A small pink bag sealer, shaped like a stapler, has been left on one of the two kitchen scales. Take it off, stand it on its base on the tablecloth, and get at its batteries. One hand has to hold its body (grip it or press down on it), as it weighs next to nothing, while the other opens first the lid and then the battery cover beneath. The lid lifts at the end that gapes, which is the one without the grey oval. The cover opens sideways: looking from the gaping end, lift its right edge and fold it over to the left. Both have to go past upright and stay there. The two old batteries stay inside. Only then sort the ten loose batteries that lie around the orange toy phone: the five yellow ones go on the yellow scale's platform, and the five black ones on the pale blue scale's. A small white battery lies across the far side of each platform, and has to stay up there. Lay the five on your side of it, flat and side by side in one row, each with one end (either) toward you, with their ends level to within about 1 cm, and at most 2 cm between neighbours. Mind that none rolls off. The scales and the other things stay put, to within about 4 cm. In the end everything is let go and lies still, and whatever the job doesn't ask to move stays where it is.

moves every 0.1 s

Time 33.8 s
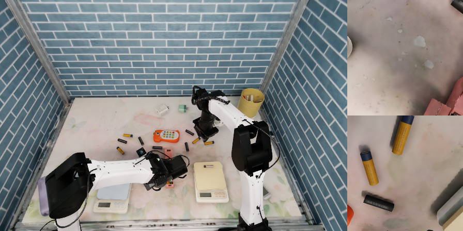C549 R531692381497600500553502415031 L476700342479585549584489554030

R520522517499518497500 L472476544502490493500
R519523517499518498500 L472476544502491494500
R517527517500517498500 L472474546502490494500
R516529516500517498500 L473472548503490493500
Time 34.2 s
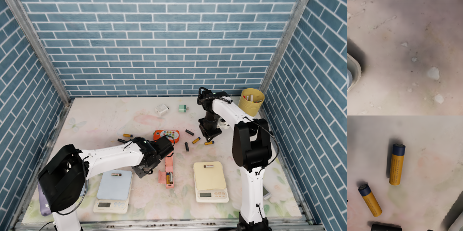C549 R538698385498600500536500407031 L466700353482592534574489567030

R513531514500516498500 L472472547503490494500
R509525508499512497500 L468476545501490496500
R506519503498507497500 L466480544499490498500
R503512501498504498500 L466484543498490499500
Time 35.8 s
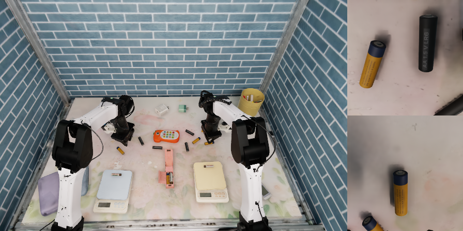C549 R541705388500600499524499403031 L444705384507600497538500592030

L476496515503497509500
L476495514503497509500
L477495515504498509500
L476495514504498509500
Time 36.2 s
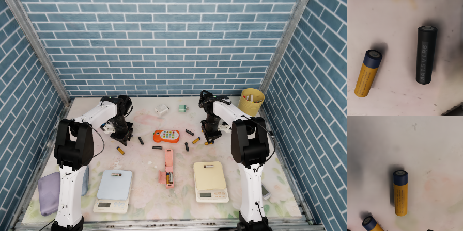C549 R541705388500600499524499403031 L442707386509599494536502593030

L477493513504498510500
L478492512505499510500
L479491511505500511500
L479491510506500511500
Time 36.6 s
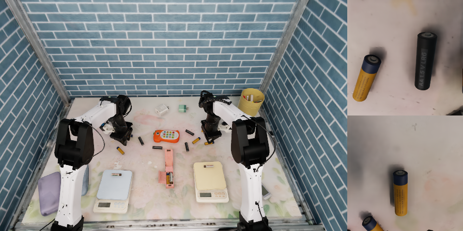C549 R541705388500600499524499403031 L442708386510599493535503594030

L479491510506500511500
L479491511506500511500
L480491510506500511500
L482491509505500511500
L485493506504500509500
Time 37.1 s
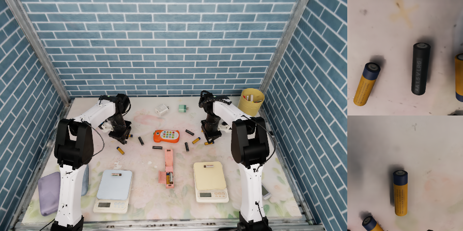C549 R541705388500600499524499403031 L439707388506600496535502594030

L488494504503500507500
L491496502502500505500
L494496501502500504500
L497497501
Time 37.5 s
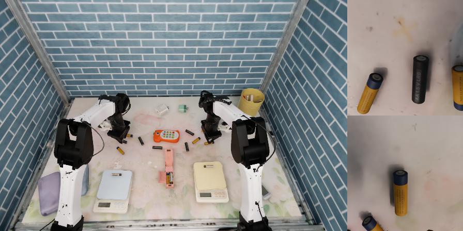C549 R541705388500600499524499403031 L437707389500600497535503594030

L500497500
L501497500
L502497500
L502499499
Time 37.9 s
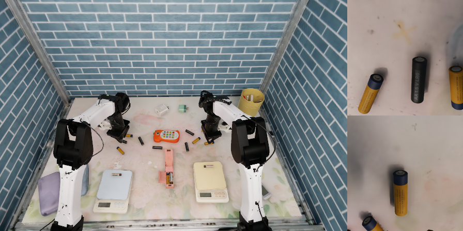C549 R541705388500600499524499403031 L436705389499600498535502594030

L502501499
L502501499
L501502499
hold
hold
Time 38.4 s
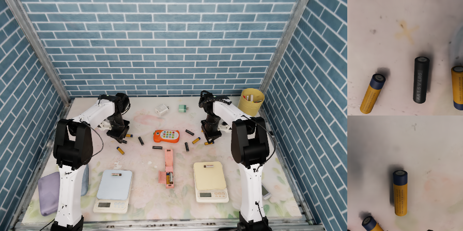C549 R541705388500600499524499403031 L436706388499600498535502594030

hold
L501500502
L501500501
R505509503 L499500509500502499492
R509519506500501500500 L497499516500504499492
R510528508 L498500515500504499495
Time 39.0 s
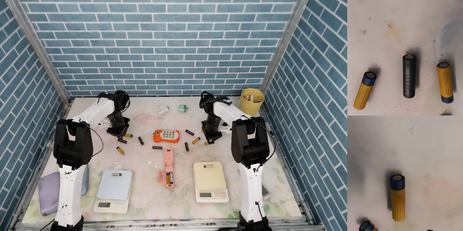C549 R541706388500600498523498403031 L437703391500600501536499593022

R508534509 L497508507497503500500
R504530508 L497516495493502501500
R500522509 L498517494493501501500
R500514507 L499515496495501501500
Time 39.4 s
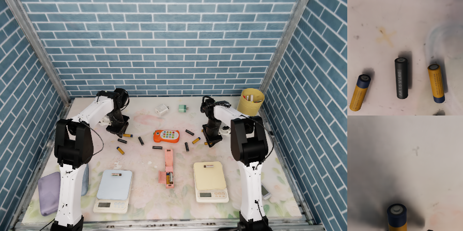C549 R543715389500600498522498402031 L436702393501600502537498593022

R500511505 L499513498495501500500
R500506505502500500493 L499511498496501500500
R500504506502500500493 L499507499
R501504504 L499502499
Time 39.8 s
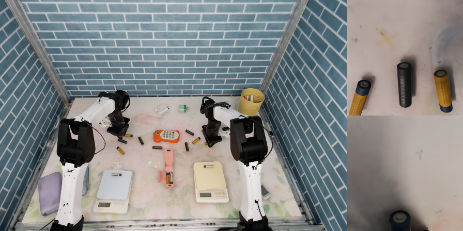C549 R543716389500600498522498402025 L436706393500600498538501592022

R501504504
R501503503
R501503502
R501503501500500500476
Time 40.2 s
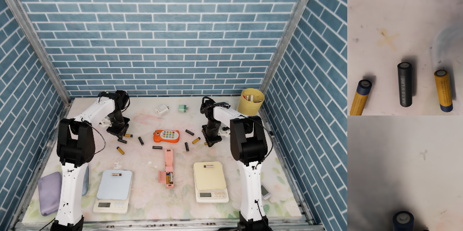C549 R543716390500600500522500402019 L436705393500600498538502592022

R501503501500500500476
R501503499499500500488
R501503499499500500488
R501503499499500500488
R501503499
R501503499
R501489499
R501476499
R501463499499493500490
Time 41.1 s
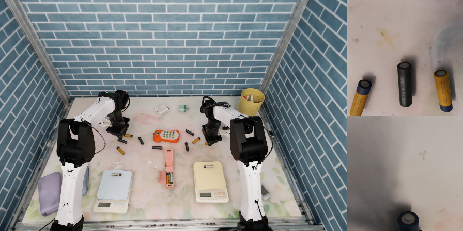C549 R544715390500600499522499403013 L436705393501600498538502592022

R500453499500485500490
R499450492501478500490
R498449484501474500490
R496453476501473500490
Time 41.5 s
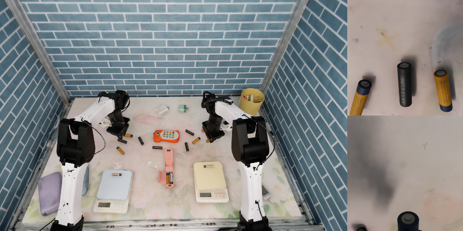C549 R544708389500600497537497407013 L436705393501600498538502592022

R495459473502473501490
R494471466502472501490
R492479464501471500490
R490483464503470501490
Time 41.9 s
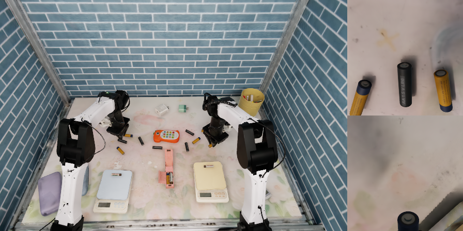C549 R544701378501600495559495419013 L436705393501600498538502592022

R489482467505470502490
R489483467506470502490
R488483469506470502490
R488485469506470502490
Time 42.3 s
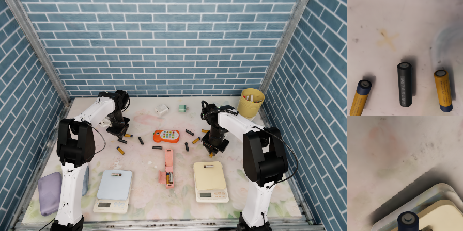C549 R542700364501600494582495442013 L436705393501600498538502592022

R489486468506470502490
R490487468505470502490
R490488470505470503490
R490491473505471503490
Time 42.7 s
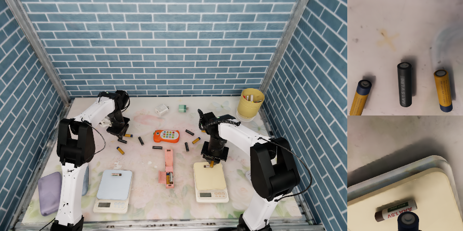C549 R540699352502600495595497468013 L436705393501600498538502592022

R491493476505474503490
R492493482505479503490
R492494487505483503490
R493495490505486503490
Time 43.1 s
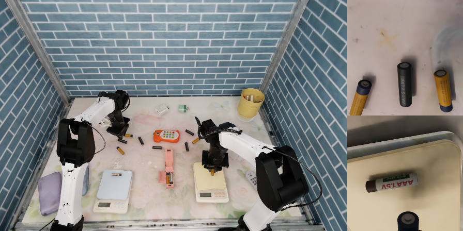C549 R539700345502600495599497486013 L436705393501600498538502592022

R493496492504488502490
R493496494504490502490
R493495495504491502490
R494495494505492503490
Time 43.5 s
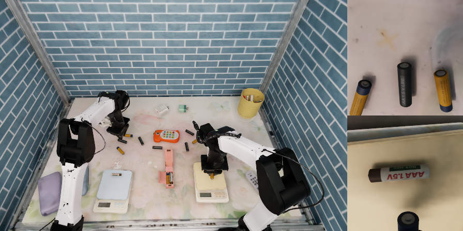C549 R538702342502600495600497497014 L436705393501600498538502592022

R494494494505492503490
R495494495505493503490
R494493498504495503490
R495492500504497502490
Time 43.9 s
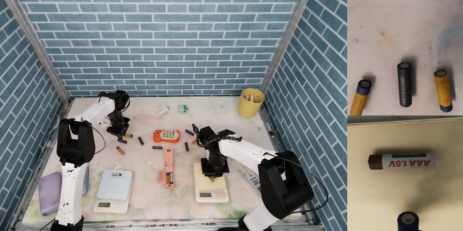C549 R538703339502600495600498501014 L436705393501600498538502592022

R495491502504498502490
R495491502504498502490
R495491502504498503490
R495491502504498503490
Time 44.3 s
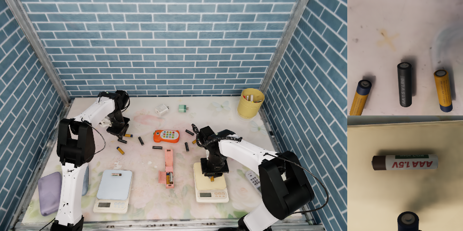C549 R538702340502600496600498502014 L436705393501600498538502592022

R495492502503499502490
R497496500
R498498500
hold
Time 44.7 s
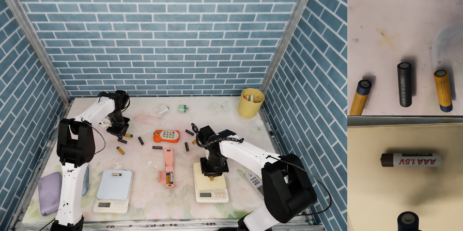C549 R537701340501600499600499504014 L436705393501600498538502592022

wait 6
R500505499500499501490 L498509500500499500500
R502511497 L495518501500498500500
R502517497 L495528500
R503522496 L496534498
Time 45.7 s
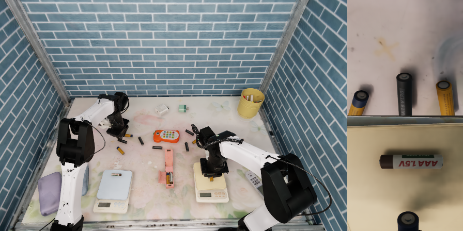C549 R537702339501600499600499504014 L435710393501600498537502593022

R502520497 L498529499
R501519498 L500522501
R501515498 L501512502
R502513497 L500506500
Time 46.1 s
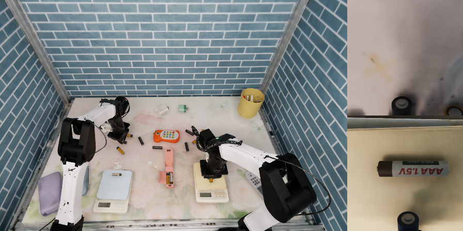C549 R537705340500600501600500504014 L435716393501600499537501593022

R503511497 L500504498
R503511496 L500504497
R503511495497499499490 L499504496
R503511494497499499490 L499504496
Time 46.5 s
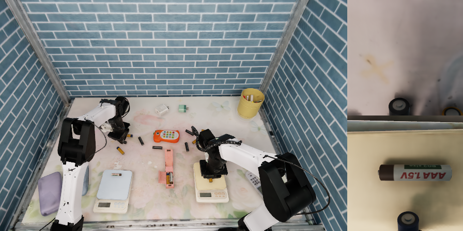C549 R537706340500600501600500504014 L435716394501600499537501593022

R502508495497499499490 L500503496
R501504497 L500502497499499500478
L500502497499499500478
L499502496499499501487
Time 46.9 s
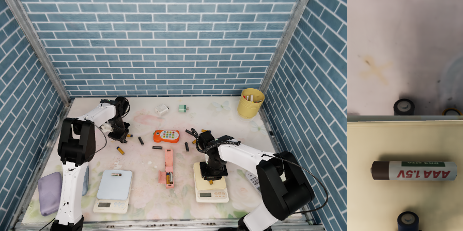C549 R537707339501600499600499505014 L435716394501600500537500593013

L499502496499499501487
L499502496498499501487
R500501500500500500514 L499502496
R500501500500500500506 L499502496
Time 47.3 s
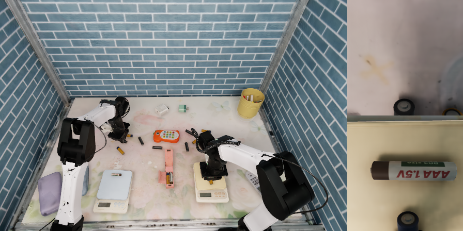C549 R537707339501600499600499505018 L435716394501600500536500593013

L499502496
L499502496
L499502497
L499502497
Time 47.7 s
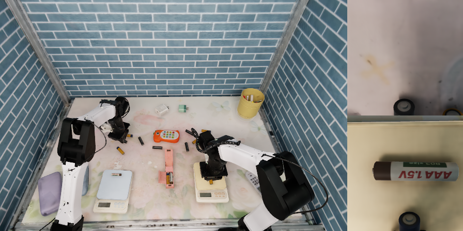C549 R537708339500600499600500505020 L435716394501600500535500594013

L499502497
R501486499 L499488498
R501472499 L499473500
R501461491501507500500 L500458498501509500490
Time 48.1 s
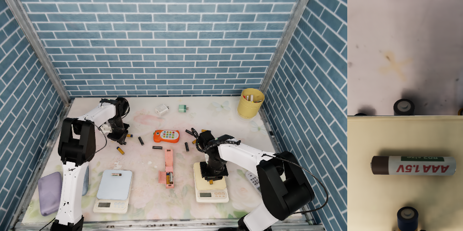C549 R537707338501600498600499505020 L434716391500600495535505593013

R500453485502514500500 L502444501504517499490
R498464500502520500500 L503444493506522498490
R496479518500523500500 L503443485508524497490
R496491523499519500500 L503450488509519497490
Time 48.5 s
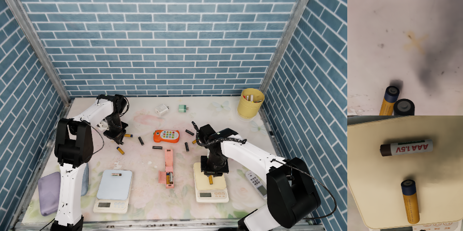C549 R536697340500600499600500490020 L433706385499599490550510586013

R496497529499518500500 L505460488509519497490
R495497535501519500500 L507472489510520497490
R493497544502520500500 L508478484509521497490
R492498547503521501511 L509477485511521496490
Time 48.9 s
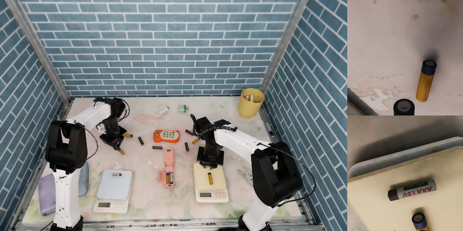C549 R535699348501600497597498476020 L433703375498599486562513577013

R492498548503521501511 L510475489514522495490
R492497547503521501506 L509476488514522495490
R492498547503521501500 L510478488514522495490
R493498546502521500500 L510479488514522495490
